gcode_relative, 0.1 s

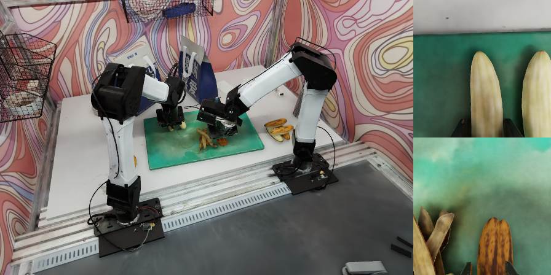R 228 -75 45, 58 -6 -81, -8 -100 2, 30. L 360 87 33, 48 -5 -88, -10 -100 0, 34. Camera -475 210 709, 70 -23 -67, -32 -95 -1

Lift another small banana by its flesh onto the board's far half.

T1 G91 G1 X1.7 Y3.6 Z5.3 A1.2 B1.9 C0.6 S31.0
T2 G91 G1 X-3.4 Y0.4 Z12.8 A-0.1 B-0.2 C0.0 S35.5
